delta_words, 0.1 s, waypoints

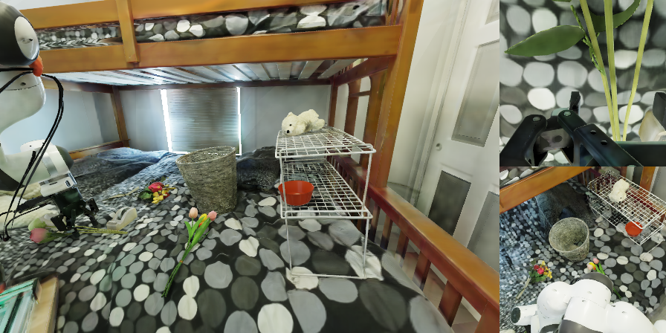R -623 446 647, 29 96 -4, 17 -1 98, 69. Camera 476, 0 30 95, 100 1 0

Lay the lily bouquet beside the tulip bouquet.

R right 1 down 2 ccw 4 tipleft 2 close 41
